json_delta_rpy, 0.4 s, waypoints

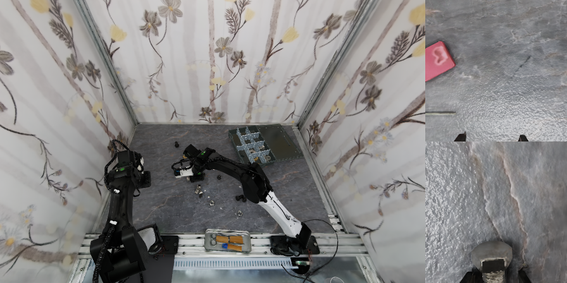R 320 166 18, 2 35 -94, 98 20 9, 30. L 237 376 137, 37 5 -93, 17 -98 1, 40. Camera -130 69 884, 63 -1 -77, 0 -100 2

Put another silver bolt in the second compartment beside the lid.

{"right": {"position": {"x": 0.2, "y": -0.6, "z": -0.1}, "rotation": {"roll": 0.1, "pitch": -0.1, "yaw": 0.0}, "grip": 0.00}, "left": {"position": {"x": 0.1, "y": 0.1, "z": 0.1}}}
